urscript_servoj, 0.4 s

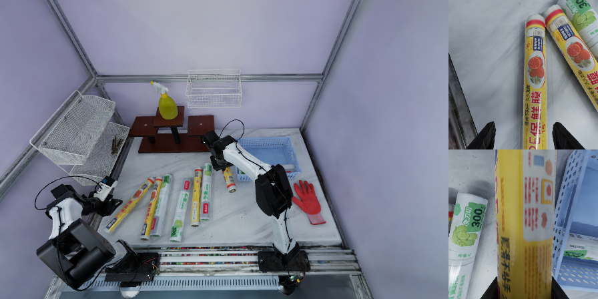R joints 36 116 104 -61 15 18, 393 -68 139, 36 -6 -93, 24 -96 15, 37. L joints 48 71 45 -49 34 70, 228 413 115, 55 -23 -80, -44 -90 -5, 56. Camera -119 -71 884, 63 0 -78, -1 -100 -1
servoj([0.6333, 2.0330, 1.8078, -1.0595, 0.2692, 0.3160]) # right
rq_move(149) # right
servoj([0.8437, 1.2323, 0.7773, -0.8538, 0.6016, 1.2238]) # left
rq_move(96) # left

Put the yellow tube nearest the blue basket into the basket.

rq_move(255) # right
servoj([0.8868, 1.2688, 0.7441, -0.9123, 0.6268, 1.3247]) # left
rq_move(99) # left
